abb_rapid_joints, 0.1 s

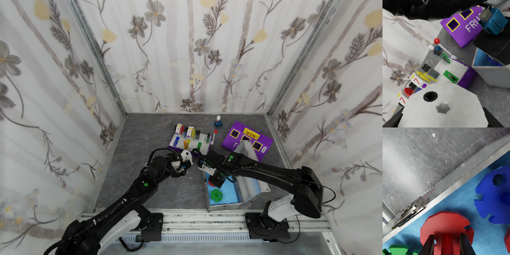R joints 56 87 65 -57 2 -1, 171 -55 118, 11 13 -98, 83 -55 2, 28. L joints -36 48 23 6 8 42, 245 101 200, 68 -66 -33, -68 -39 -62, 75. Camera -127 73 901, 63 -1 -77, -1 -100 1
T_ROB_R: MoveAbsJ [56.4,86.6,65.3,-56.6,1.6,-0.6], vmax, fine, tool0;
T_ROB_R: g_MoveTo 28.3;
T_ROB_L: MoveAbsJ [-35.8,48.4,23.0,6.4,7.9,41.7], vmax, fine, tool0;
T_ROB_L: g_MoveTo 74.5;

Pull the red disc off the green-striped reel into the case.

T_ROB_R: MoveAbsJ [56.3,86.5,65.8,-56.8,1.8,-0.7], vmax, fine, tool0;
T_ROB_R: g_MoveTo 29.9;
T_ROB_L: g_MoveTo 34.1;
